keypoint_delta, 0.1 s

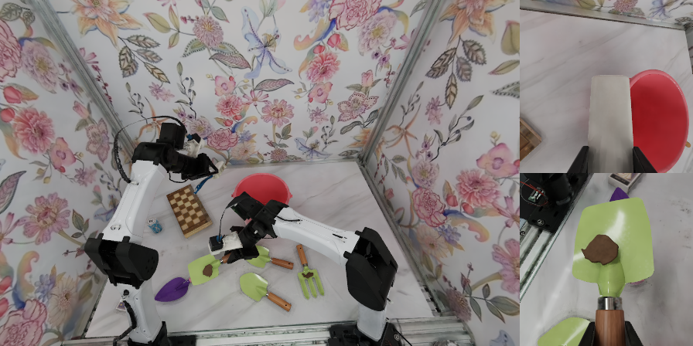R -116 670 264, -62 73 -28, -41 0 91, 21. L -187 543 513, 47 76 45, 88 -47 -13, 33. Camera 822, -2 73 68, 100 3 0

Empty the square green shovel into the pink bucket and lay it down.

R544456512481497533507502497 L500500500471516504529485496
